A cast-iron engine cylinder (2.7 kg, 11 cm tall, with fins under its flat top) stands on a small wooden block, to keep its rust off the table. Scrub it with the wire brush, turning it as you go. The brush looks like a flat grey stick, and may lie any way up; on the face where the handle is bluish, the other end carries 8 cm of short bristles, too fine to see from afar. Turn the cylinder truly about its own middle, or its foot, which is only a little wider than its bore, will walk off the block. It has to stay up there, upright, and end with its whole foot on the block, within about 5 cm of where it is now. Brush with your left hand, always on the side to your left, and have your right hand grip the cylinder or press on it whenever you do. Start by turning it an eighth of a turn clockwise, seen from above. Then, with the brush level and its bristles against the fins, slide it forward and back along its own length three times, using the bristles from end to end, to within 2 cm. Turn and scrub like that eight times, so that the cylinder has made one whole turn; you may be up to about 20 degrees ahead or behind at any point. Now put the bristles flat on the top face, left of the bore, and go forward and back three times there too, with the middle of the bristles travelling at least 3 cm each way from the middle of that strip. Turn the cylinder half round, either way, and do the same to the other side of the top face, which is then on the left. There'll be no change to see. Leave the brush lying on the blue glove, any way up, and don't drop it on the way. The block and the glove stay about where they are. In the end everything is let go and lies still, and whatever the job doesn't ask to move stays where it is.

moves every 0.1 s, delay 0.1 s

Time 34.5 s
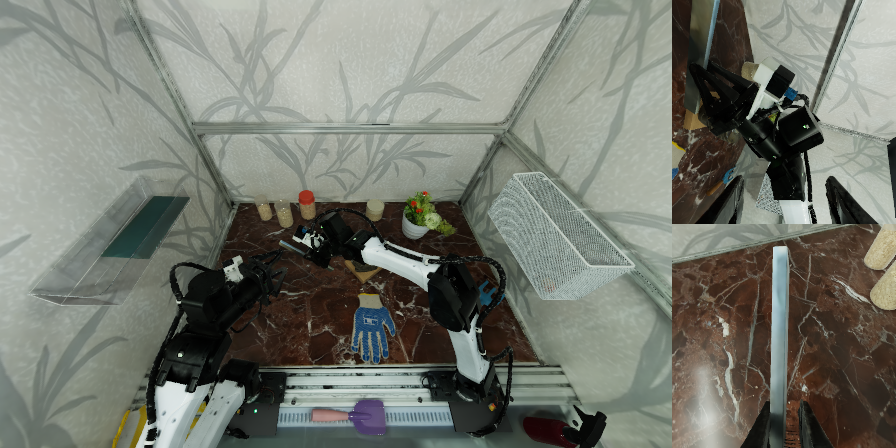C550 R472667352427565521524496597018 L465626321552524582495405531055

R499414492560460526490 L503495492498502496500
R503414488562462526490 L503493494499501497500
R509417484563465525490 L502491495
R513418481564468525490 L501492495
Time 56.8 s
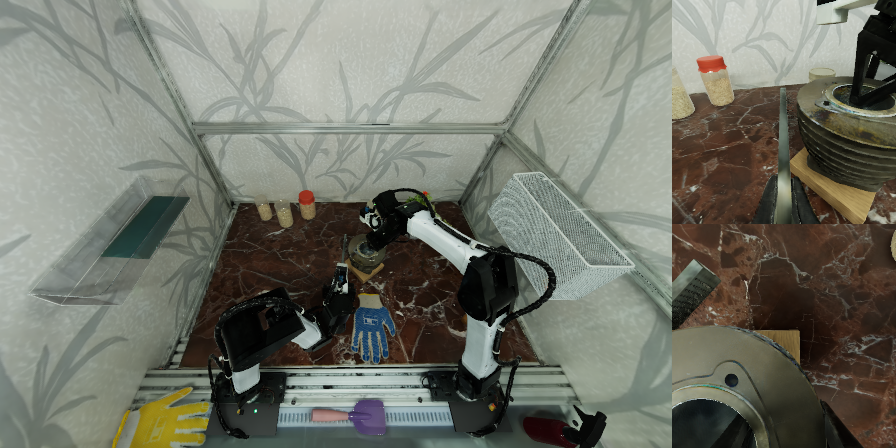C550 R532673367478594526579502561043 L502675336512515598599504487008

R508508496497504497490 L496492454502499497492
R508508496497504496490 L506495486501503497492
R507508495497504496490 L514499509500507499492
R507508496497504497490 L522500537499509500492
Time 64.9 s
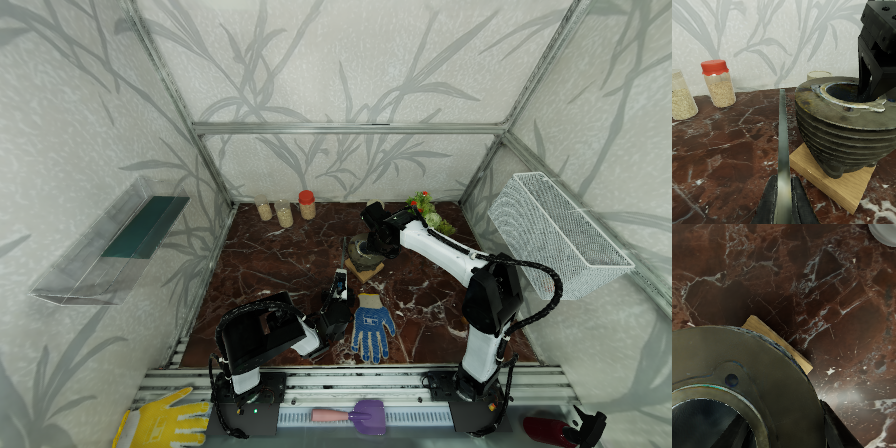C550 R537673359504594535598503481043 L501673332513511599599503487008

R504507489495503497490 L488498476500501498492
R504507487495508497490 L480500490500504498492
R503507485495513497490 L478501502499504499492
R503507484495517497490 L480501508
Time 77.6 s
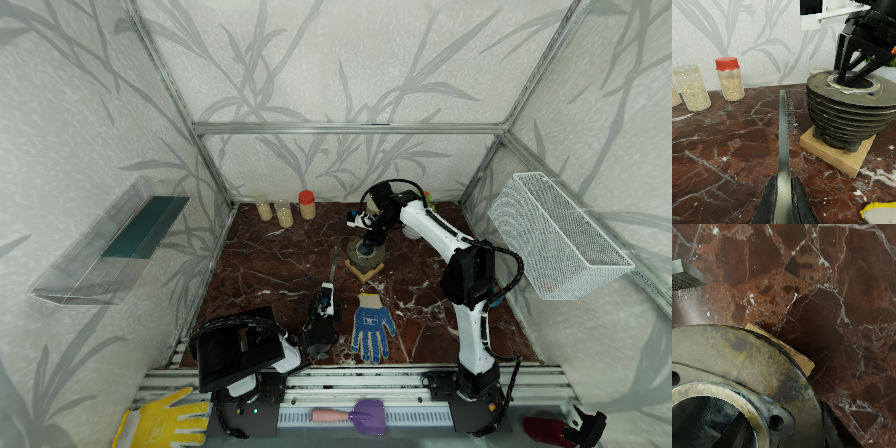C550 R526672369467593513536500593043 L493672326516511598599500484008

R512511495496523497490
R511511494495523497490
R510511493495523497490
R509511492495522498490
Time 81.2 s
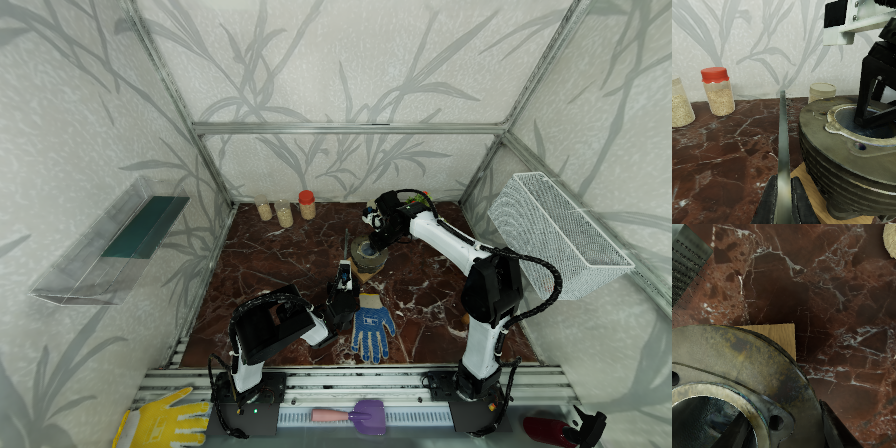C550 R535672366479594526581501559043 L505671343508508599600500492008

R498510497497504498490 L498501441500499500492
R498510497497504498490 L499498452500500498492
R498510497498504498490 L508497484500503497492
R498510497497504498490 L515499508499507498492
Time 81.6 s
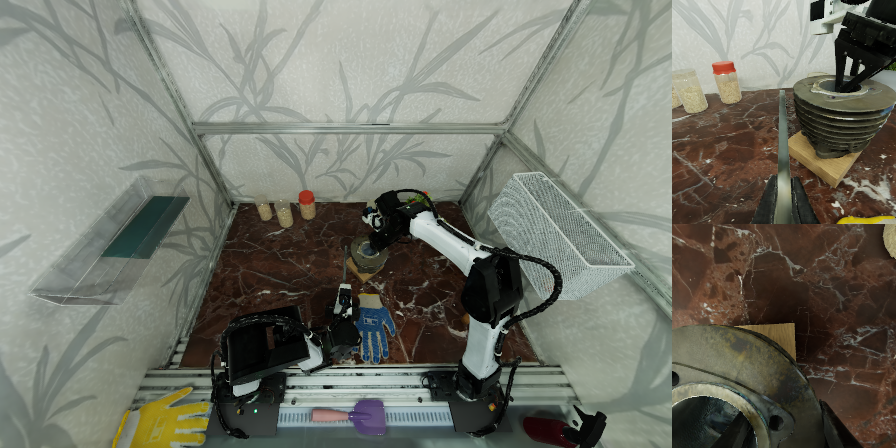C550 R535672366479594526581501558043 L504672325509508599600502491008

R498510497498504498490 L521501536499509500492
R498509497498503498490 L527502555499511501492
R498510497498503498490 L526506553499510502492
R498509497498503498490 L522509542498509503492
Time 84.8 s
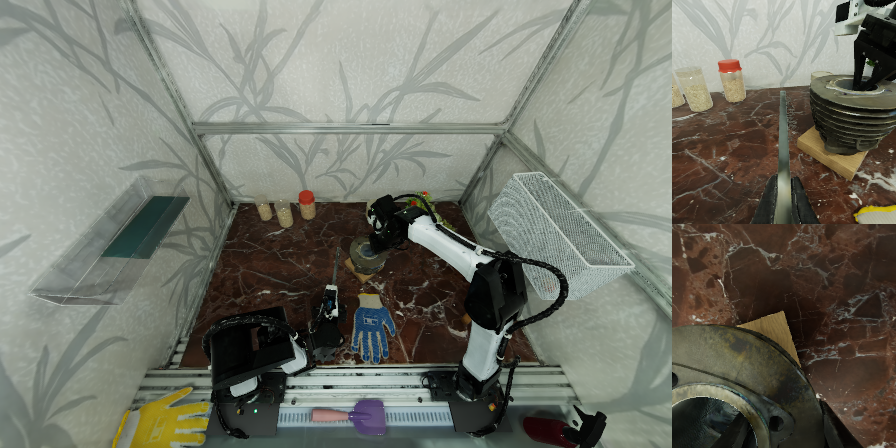C550 R536672362489595530595501532043 L496672325512509599599500487008

R509510495499525499490 L502500500
R509510495499525498490
R508509495499525498490
R509510495499525498490
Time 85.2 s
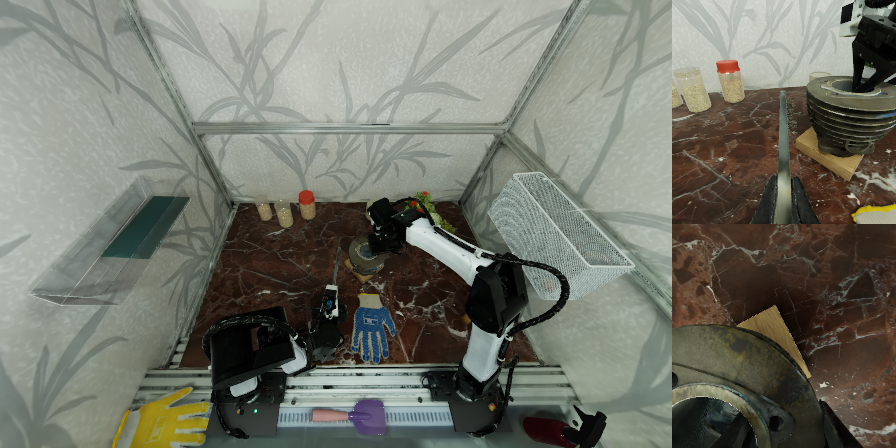C550 R536672359494595531599501516043 L496672325513509599599500487008

R509509496499525498490
R510509496499525498490
R510509496499525498490
R510509496499526498490
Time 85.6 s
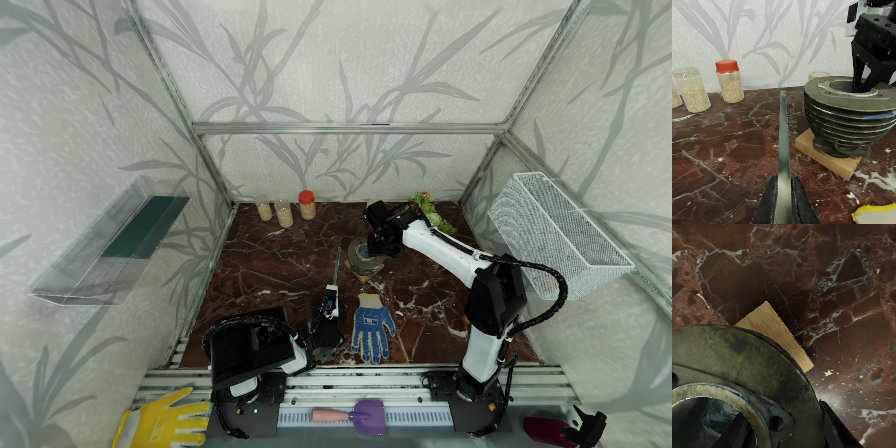C550 R535672357499595531600501500043 L496672325513509599599500487008

R511509498499521498490
R511509500499516498490
R512509502498512498490
R512509503498511498490
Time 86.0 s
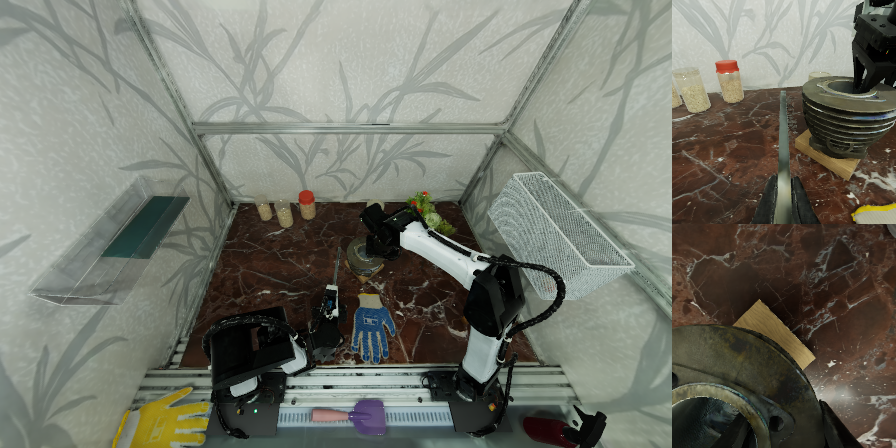C550 R535672356502595532600501490043 L496672325513509599599500487008

R512509503498510497490
R512509503498509497490
R512509503498509497490
R512509503498509497490
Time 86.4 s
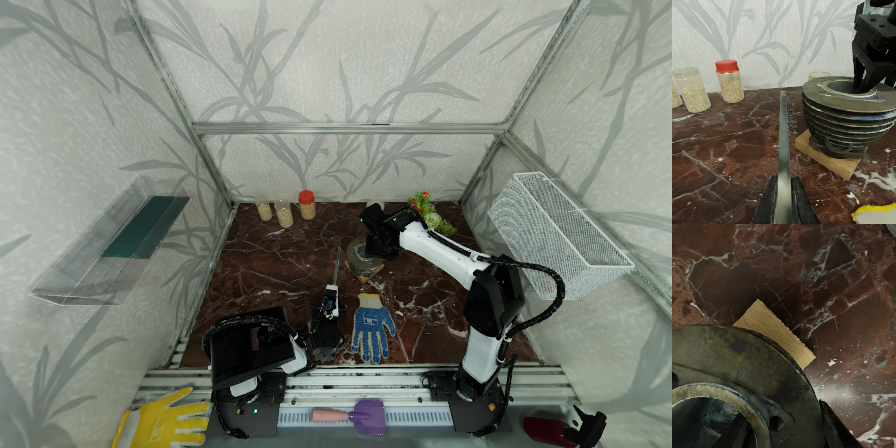C550 R535672356502595532599501489043 L496672325513509599599500487008

R512509503498509497490 L502499494499502500492
R512509503498509497490 L504498489498504500492
R512509503498508497490 L514498486499504500492
R512509504498508497490 L523500486
R512509504498508497490 L522504502
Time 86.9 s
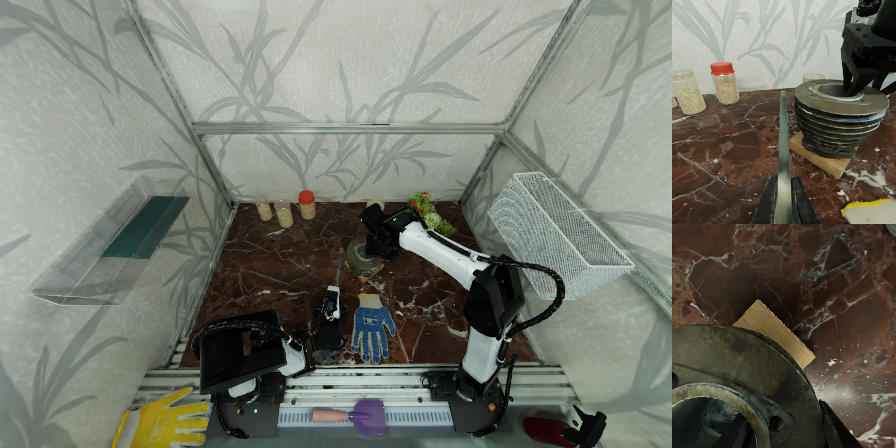C550 R535672356502595532599501489043 L498670323515509598599500485008

R512509503498508497490 L522505517499504501492
R512509504498508497490 L525506538498508501492
R512509504498508497490 L530507552498513501492
R512509504498508497490 L527507550498512501492
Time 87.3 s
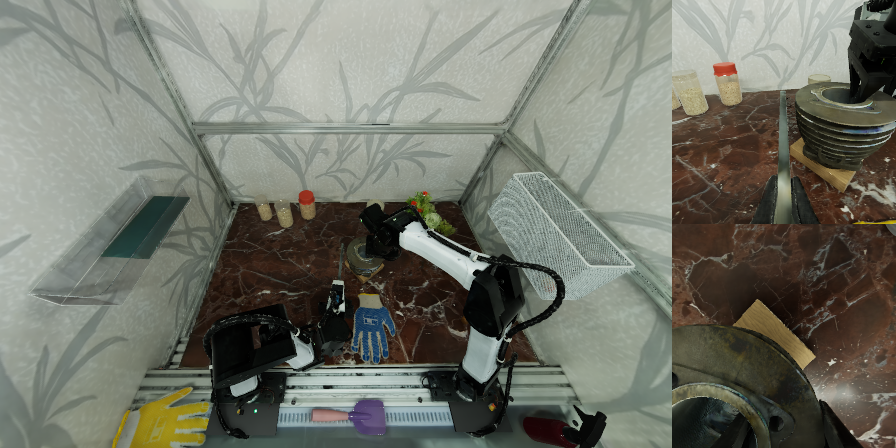C550 R535672356502595532599501488043 L500671331511509599599500489008

R512508504498508497490 L524508539498510502492
R512509504498508497490 L515506508499507501492
R512509504498507497490 L508504485500503500492
R512509504498507497490 L500503457500501500492
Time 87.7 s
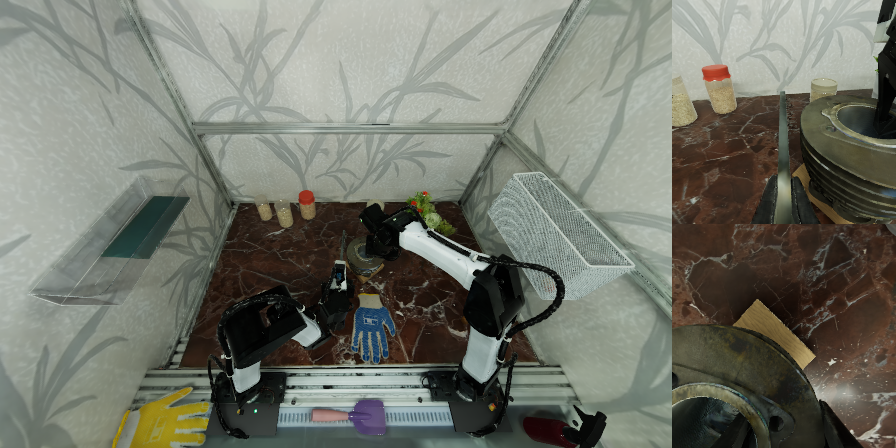C550 R535672356503595532599501488043 L502671343511510599599500489008

R512509504498507497490 L494501438500499499492
R512509504498507497490 L494497440501501498492
R512509504498507497490 L496494452501501496492
R512509504498507497490 L506496484500504496492
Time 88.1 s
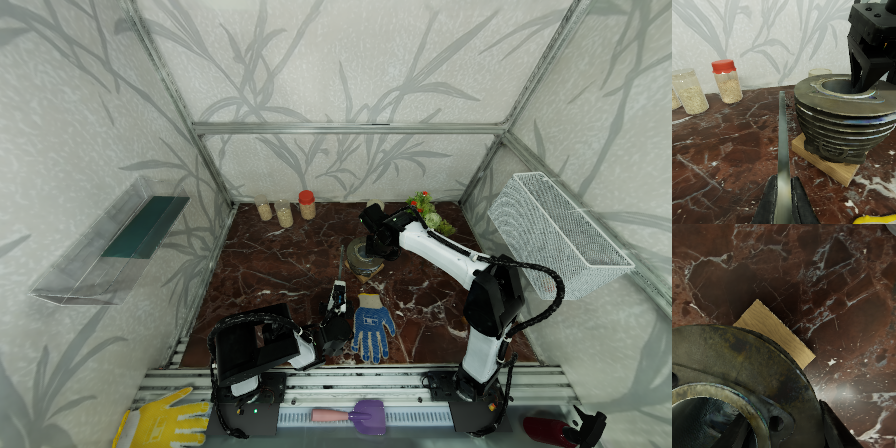C550 R535672356503595532599501488043 L500672325511510599599504489008

R512509504498507497490 L515497507500508496492
R512509504498507497490 L522500535499510498492
R512509504498507497490 L529501552499512498492
R512509504498507497490 L528503551499511499492
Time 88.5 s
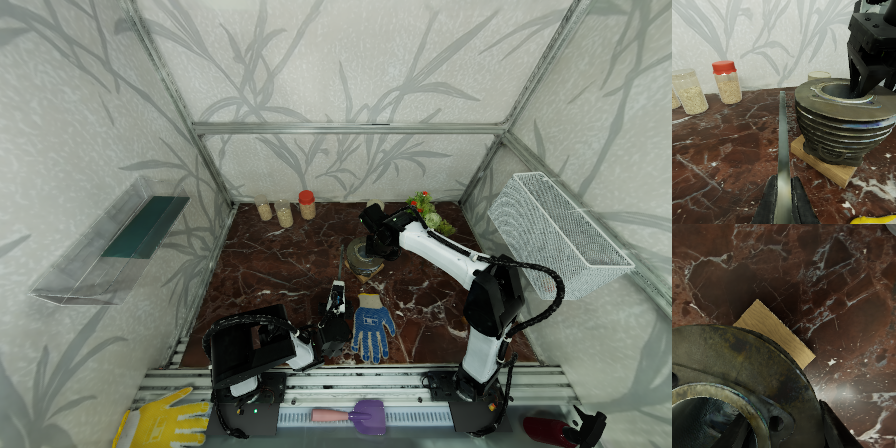C550 R535672356503595532599501488043 L501671334511510599599501489008

R512509504498507497490 L524505540499510500492
R512509504498507497490 L514504509500507500492
R512509504498507497490 L508502485500504499492
R512509504498507497490 L500502457500501499492
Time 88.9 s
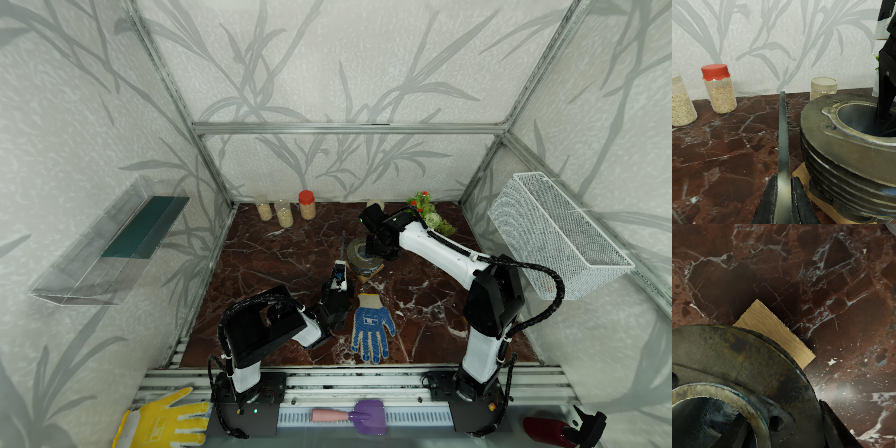C550 R535672355503595532599501487043 L502672343511510599599501489008

R512509504498507497490 L493500438500499499492
R512508504498507497490 L494496440
R512509504498507497490 L496494452501500496492
R512509504498507497490 L506496484501504496492
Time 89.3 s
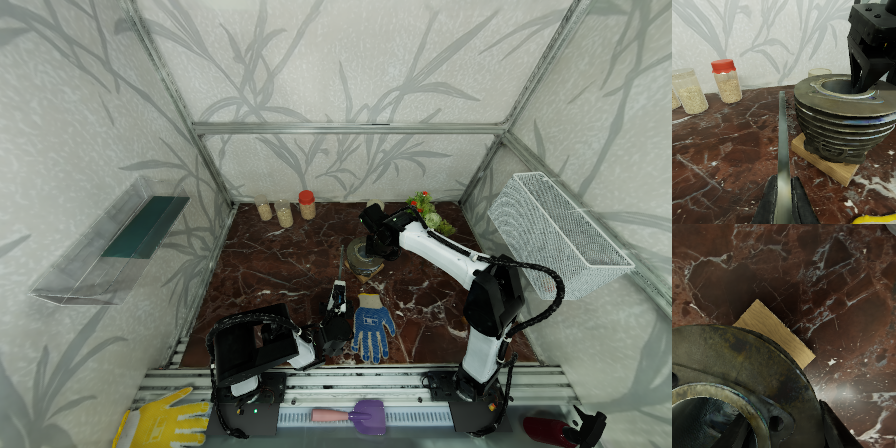C550 R535672355503595532599501488043 L500672327511511599599504489008

R512509504498507497490 L514499507500509497492
R512509504498507497490 L522500535499511498492
R512509504498507497490 L529502552499513499492
R512508504498507497490 L528503551499511499492
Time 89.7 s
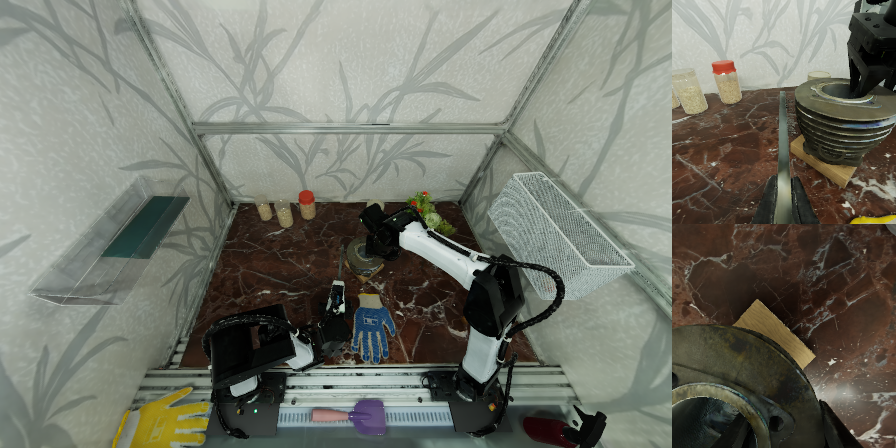C550 R535672355503595532599501487043 L500671331511510599599502488008

R512509504498507497490 L524505540499510500492
R512509504498507497490 L514504508500507500492
R512509504498507497490 L507502484500504500492
R512509504498507497490 L500502457500501499492
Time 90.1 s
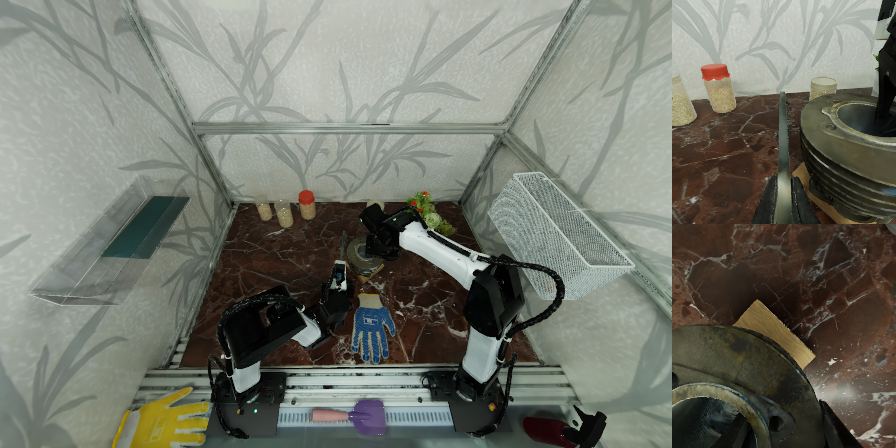C550 R535672355503595532599502487042 L502672343511511599599501489008

R512509504498507497490 L493500439501499499492
R512509504498507497490 L494495441501499497492
R512509504498507497490 L496493452501500495492
R512508501498512497490 L491494474501502495492
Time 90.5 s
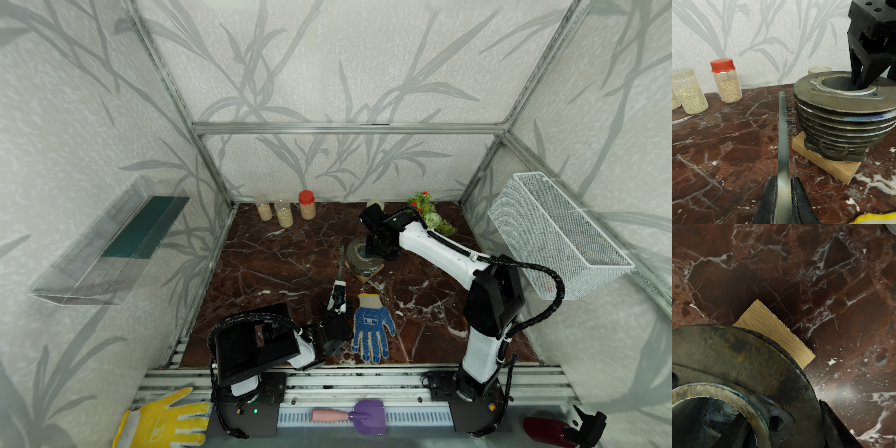C550 R535672355503595532599502487042 L500673327511511599599505488008

R511508498498517497490 L484498488500505497492
R511508495498522497490 L481500500500505498492
R511508493498525497490 L483498507500503497492
R511508491498526497490 L489496510501502496492
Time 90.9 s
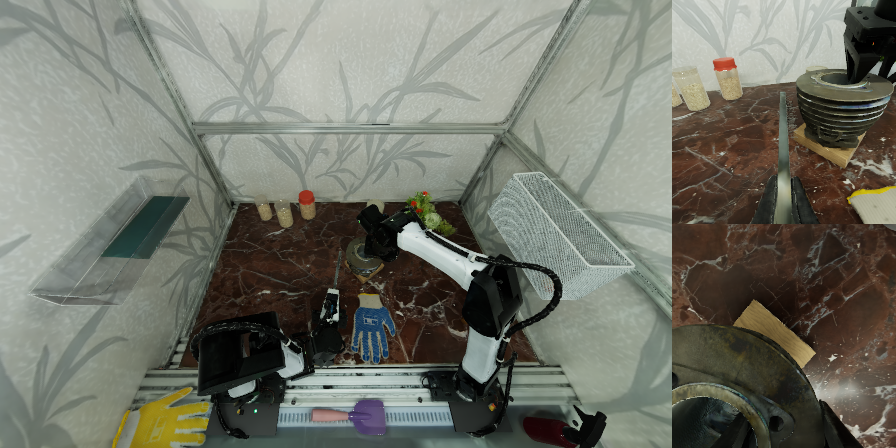C550 R534672355505595532598501480042 L495673323514511598599503485008

R511508490497526498490 L494496510501503497492
R511508490497526498490 L498497505501503498492
R510507490497527498490 L500497502501502498492
R509507489497527498490 L501498499
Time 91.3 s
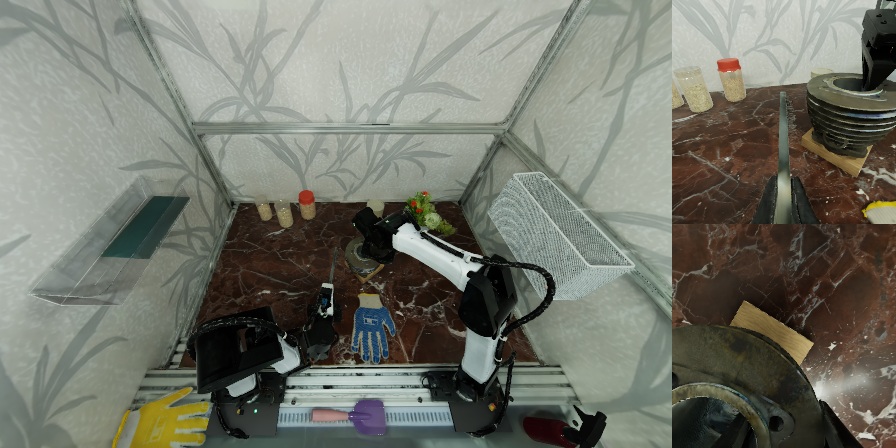C550 R534672353511594531593501464042 L493672326515511598599502485008

R508507489497527498490 L500498499
R507507489497527498490
R507507490497527498490
R507507490497527498490
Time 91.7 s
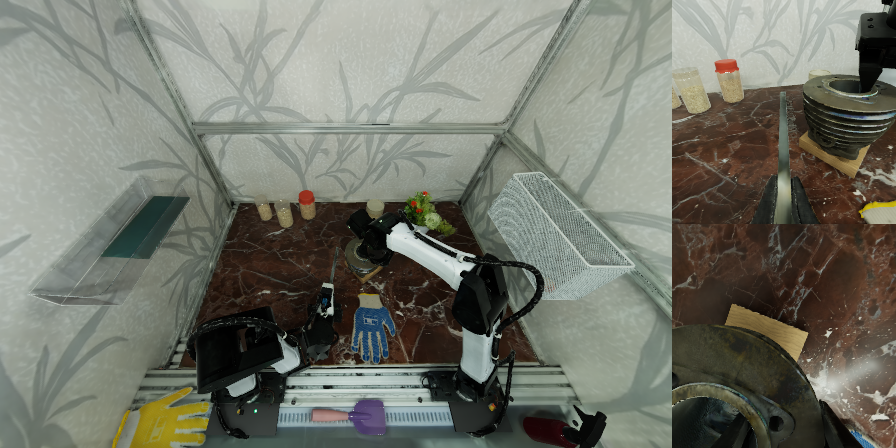C550 R533672351517594529584501446042 L493671326516510598599501484008

R508507490497526498490
R508507490497527498490
R508507491497527499490
R507507490497527499490
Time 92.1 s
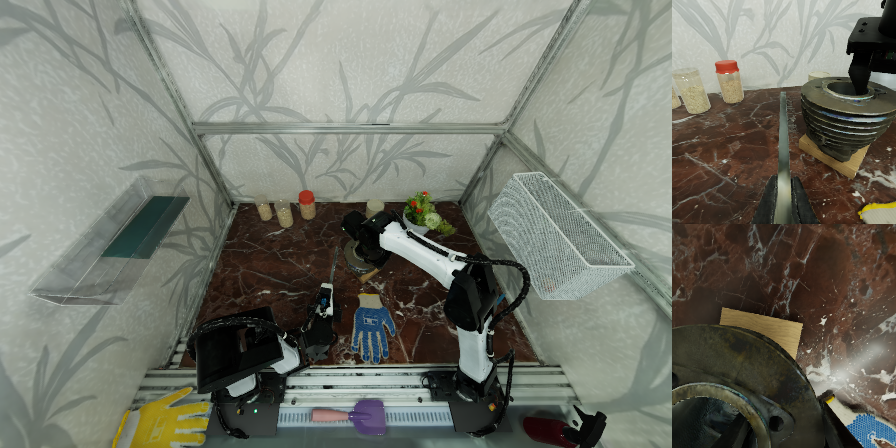C550 R531672349521594525574502432042 L493671326516510598599500484008

R507507490496527499490
R507507491496522499490
R508507492496517499490
R509507493496513499490
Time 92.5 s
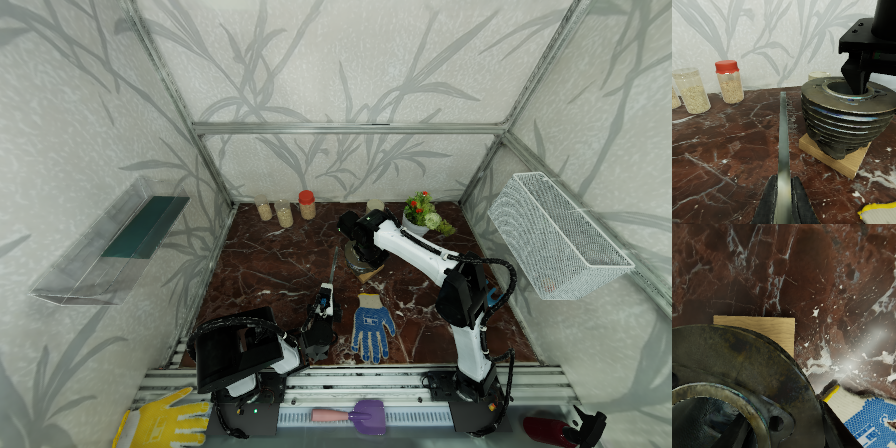C550 R531673349524594523564502423042 L493671326516510598599500484008

R509507493496511499490
R509507493496510499490
R509507493496510499490
R509507494496510499490
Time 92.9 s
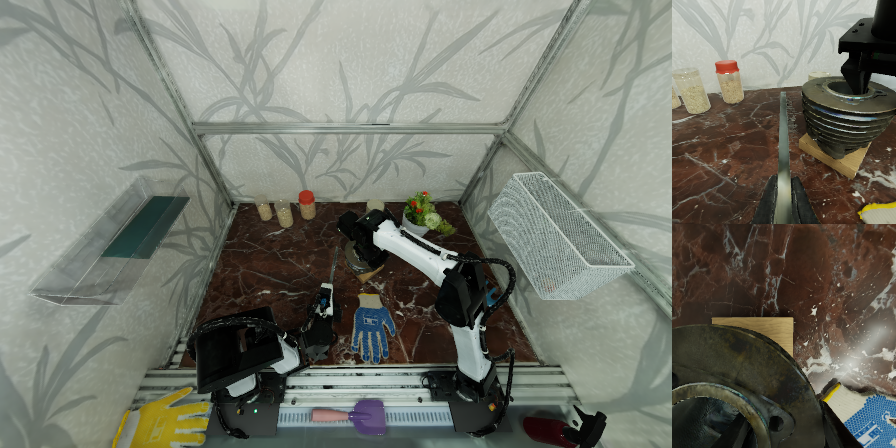C550 R531673348525594522562502422042 L493671326516510598599500484008

R509507494496510499490
R505501496498505498533
R502495499501500497533
R502495499501500497529
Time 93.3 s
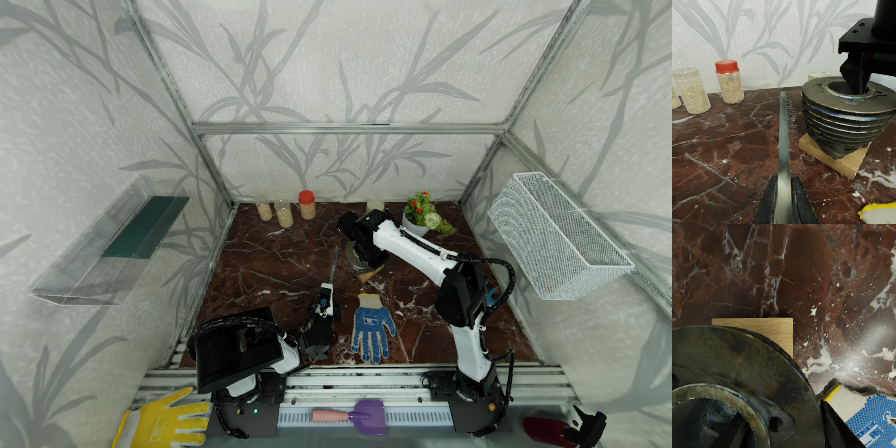C550 R532673349528593523562501421073 L493671326516510598599500484008

R499493496
R500491499499489501500
R502488501499478501500
R503488506498464501500
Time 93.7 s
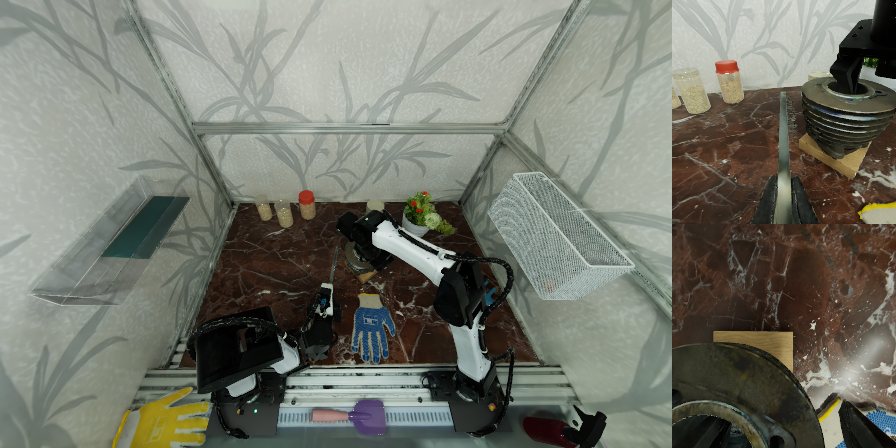C550 R534673350531591526566500425074 L493671326516510598599500484008

R501483511499455504500
R497479519500447507500
R495481523500440507500
R490483526499434506500
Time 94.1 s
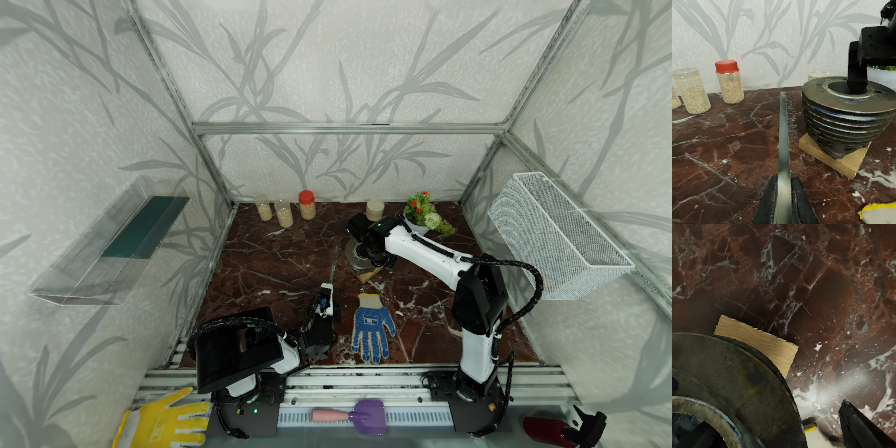C550 R537674353520592535591496458074 L493671326516510598599500484008

R486484527499429506500
R481485525499426505500
R476485523500424506500
R472485518500424506500
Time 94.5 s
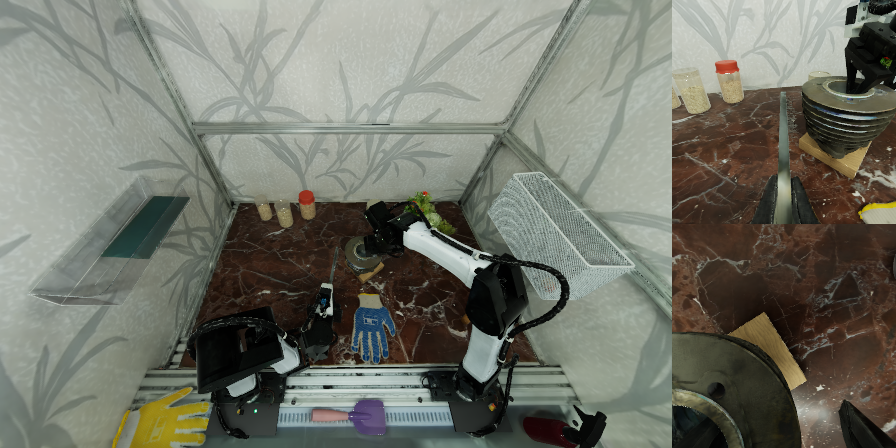C550 R536673363493593536596496528074 L493671326516510598599500484008

R469487514499425505500
R467491506498429505500
R467491501498433506500
R471495494496441505500
